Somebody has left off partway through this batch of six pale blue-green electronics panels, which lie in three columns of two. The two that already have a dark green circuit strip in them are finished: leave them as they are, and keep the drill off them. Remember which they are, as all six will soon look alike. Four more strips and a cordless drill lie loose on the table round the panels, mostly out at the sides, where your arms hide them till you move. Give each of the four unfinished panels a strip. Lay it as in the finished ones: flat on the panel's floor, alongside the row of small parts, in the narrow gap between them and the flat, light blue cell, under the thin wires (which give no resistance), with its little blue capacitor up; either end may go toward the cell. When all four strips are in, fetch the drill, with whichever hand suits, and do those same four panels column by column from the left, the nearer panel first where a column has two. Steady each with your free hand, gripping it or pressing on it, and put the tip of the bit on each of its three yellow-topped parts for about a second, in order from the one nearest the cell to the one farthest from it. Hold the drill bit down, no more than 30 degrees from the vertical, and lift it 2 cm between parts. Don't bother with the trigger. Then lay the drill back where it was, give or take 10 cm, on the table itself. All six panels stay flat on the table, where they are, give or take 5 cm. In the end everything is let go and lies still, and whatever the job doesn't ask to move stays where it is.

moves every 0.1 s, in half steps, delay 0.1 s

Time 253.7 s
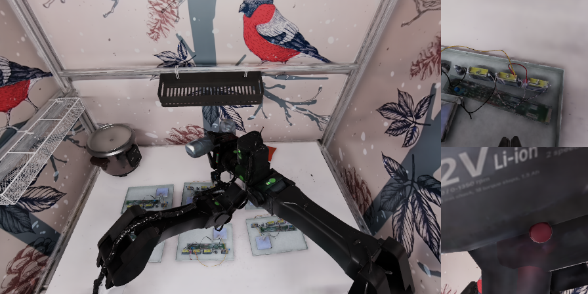C545 R494610367438510578486596477047 L497684363488566574599501516000

R548510467511506505490 L549504440498518501500
R549510471509506504490 L548494442500516500500
R549512469511506505490 L548492444501516498500
R560520460509506504490 L552494435501518498500
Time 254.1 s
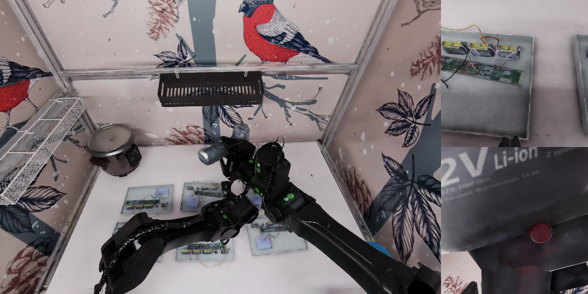C545 R503608359440504580483597482047 L506685354495566575600502506000

R547522471508506502490 L541496445498516499500
R544520472508506502490 L542498443498516499500
R545522470507504504490 L544498441498516499500
R555532463506504502490 L551498433498520499500
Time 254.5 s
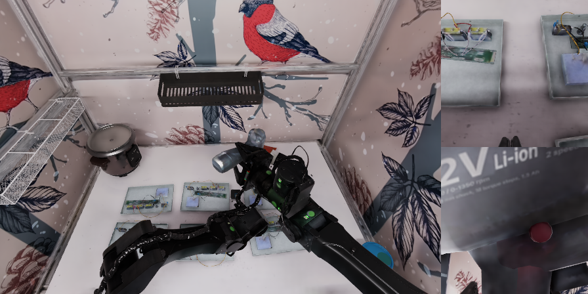C545 R513606351443499582479597487047 L514684345502566575600502496000

R543534476504504501490 L542498441498516499500
R537534479502502501490 L547498446498516499500
R533544476501500498490 L554502450498516499500
R539558471497500497490 L566502447498518499500
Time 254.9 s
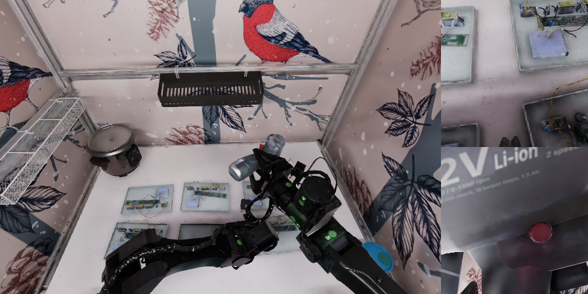C545 R523604343446492584476597493047 L522684336509566574599501487000

R529558483495500497490 L557508455498516501500
R511572499487500493490 L560528460497516505500
R493592513480496491490 L561544464496516509500
R485614519472494487490 L571550465495518511500
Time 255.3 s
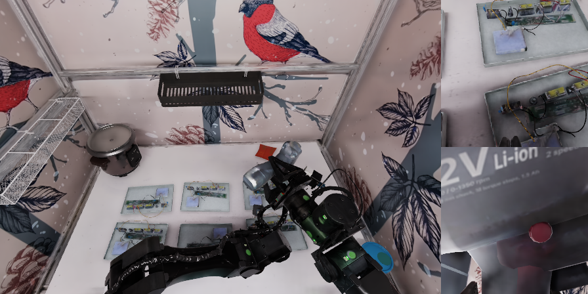C545 R530604338449488585474597498047 L532681331517564575598497480000

R484616521471494486490 L559544466495516511500
R484610521472496487490 L552540468496514509500
R485598519476496490490 L544538474494512509500
R487586519480496491490 L543538478494512509500
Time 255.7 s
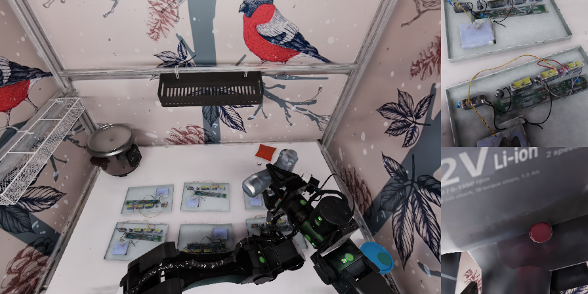C545 R530613338448497585478597490047 L542683327521564574597498474000

R487580517481496493490 L537542479493512511500
R487574517481498493490 L529542477493512511500
R487574517481498493490 L524542477493512511500
R487572517483498494490 L522542479493510511500
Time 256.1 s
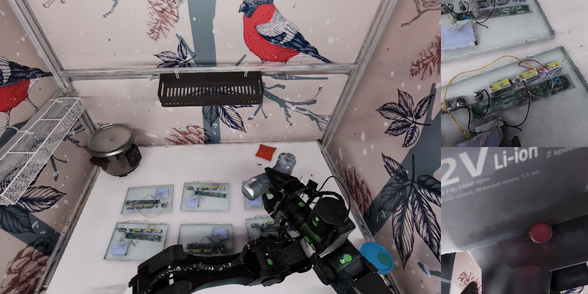C545 R530616338448500585479597487047 L547684326523563574596499471000

R489572518483498494490 L522540479492510508500
R489574518483498494490 L522542479492510508500
R487572517483498494490 L520542478491510510500
R487568517483498494490 L518542480491510510500
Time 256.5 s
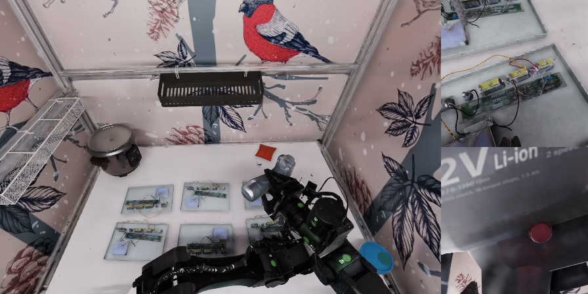C545 R530617338448502585480597486047 L550684325524563573595499470000

R487564517485498494490 L511540480492508508500
R489562518485498494490 L505540481492508508500
R489562518485498494490 L505540483494508509500
R487562517485498494490 L505540483494508509500
R487562517485498494490 L505540483492508508500
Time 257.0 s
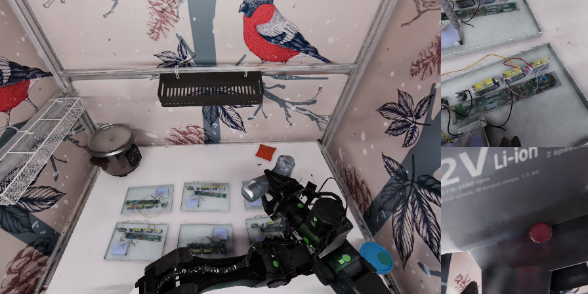C545 R530618338448503585480597485047 L551685325525564573595499469000

R487556517487498495490 L504536485494506507500
R490542514490498497490 L501526490495504505500
R494514507 L499512496
R498490501
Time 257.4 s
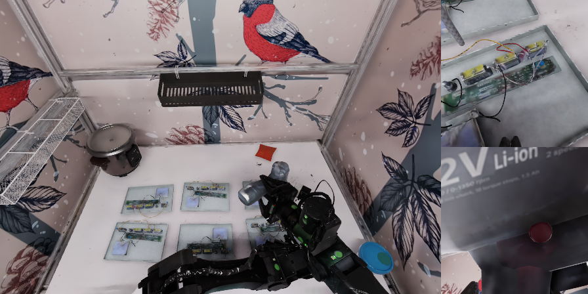C545 R528629340447513584484596476047 L552689323525567570594501466000

R500476500507500504490
R502474501509500504490
R502474501509500504490
R502474501509500504490
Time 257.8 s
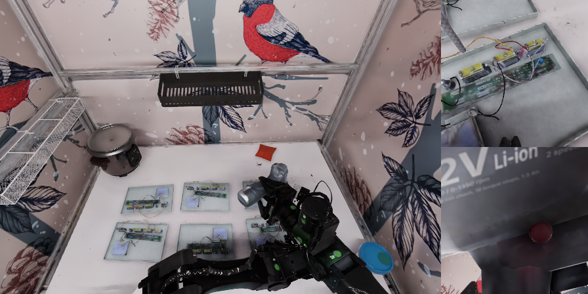C545 R528629340447513584485596475047 L552690323525567570594501466000

R502474501509502504490
R502474501509502504490
R501474502509502504490
R497480510506500502490 L500516506
R494484515504500501490 L503528511
R493486519 L505536512
R490488524502502501490 L504540507
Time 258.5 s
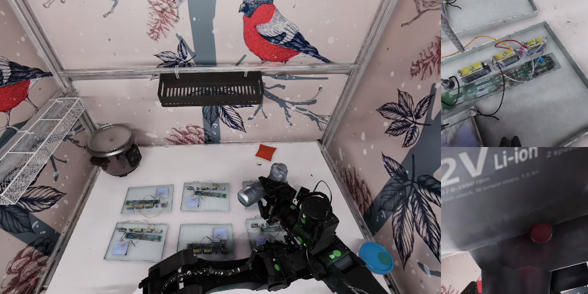C545 R528630341447514583485595474047 L552692323525567570594501465000

R490484524502502501490 L505536505
R490478524 L505526505
R493474519505500503490 L507518506
R496474514507502504490 L505518505
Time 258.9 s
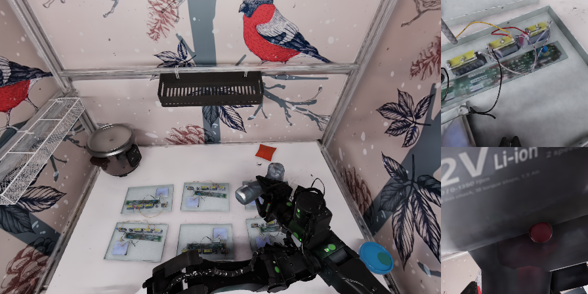C545 R527632343447518583486595471047 L552696323525567570594502465000

R495472511507500504490 L503522505
R497472510507500504490 L501526504
R496470509508500502490 L501528504
R497472510508502502490 L501526504
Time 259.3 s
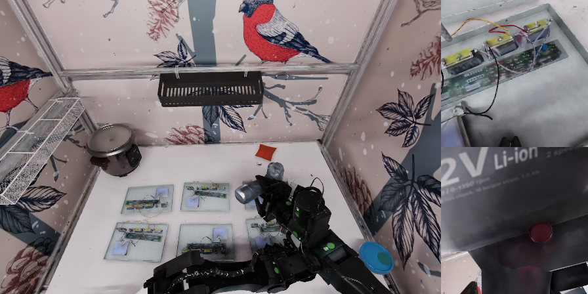C545 R527631343447518583486595471047 L553697323526566570594501465000

R498474508508502502490 L499526504
R499482504506500502490 L497526503
R499490504 L495526503
R499492504 L496526501
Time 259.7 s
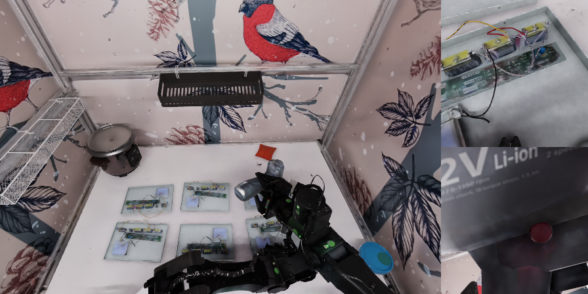C545 R526629344447516583486595472047 L553697323526566571594500465000

R499490502 L496526501
R499488502506500502490 L494526500
R500486500506500502490 L492524500497500505500
R500486500506500502490 L492524498496500507500
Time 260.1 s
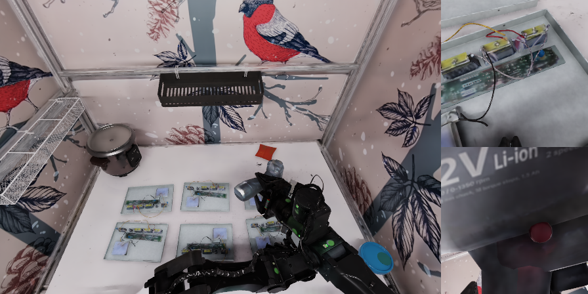C545 R526630344447517583486595472047 L554697324527565571594499466000

R500486500506500502490 L491524496496502507500
R500486500506500502490 L491522496496502507500
R500488500506500502490 L493520496496502507500
R500488500506500502490 L491520496496500507500
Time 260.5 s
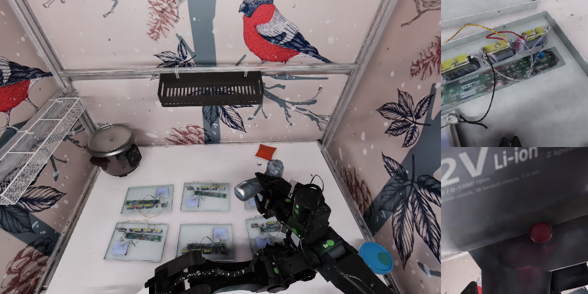C545 R526630344447517583486595472047 L554697324527564572594499466000

R500498500 L491520496496500507500
R501508498502500501490 L493520496496500507500
R501518496500500500490 L493520496496500507500
R501528496498500499490 L493520496496502507500
R503534497496500499490 L491520496496502507500
R503538497 L491520496496502507500
R502542494492500498490 L491520496496502507500
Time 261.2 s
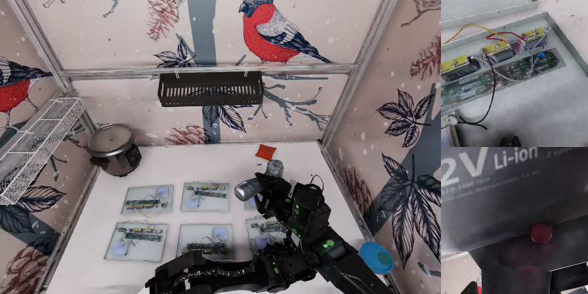C545 R526631344447518583486595471047 L554697324527564572594499466000

R502544492493500496490 L491520496496502507500
R504544493491500496490 L491520496496502507500
R504548493489500495490 L491520496496502507500
R504548493489500495490 L491520496496502507500
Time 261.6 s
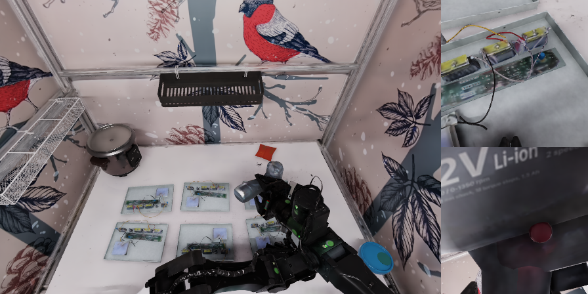C545 R526632344447519583487594470047 L554697324527564572594499466000

R504544493491500496490 L491520496496502507500
R504540493493500496490 L491520494496502507500
R503538495492500498490 L491520496496502507500
R503538495492500498490 L491520496496502507500
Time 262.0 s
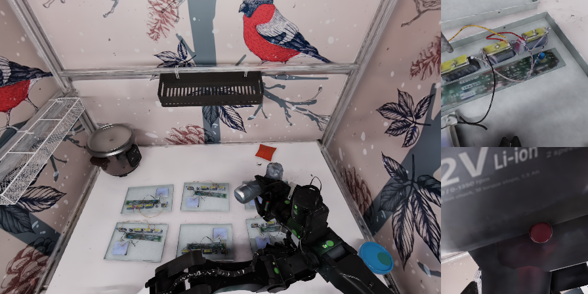C545 R526633344447521582488594468047 L554697324527564572594499466000

R502536494494500498490 L491520494496502507500
R502532494 L491520496496502507500
R501520496 L491520494496502507500
R501520498 L491520496496502507500
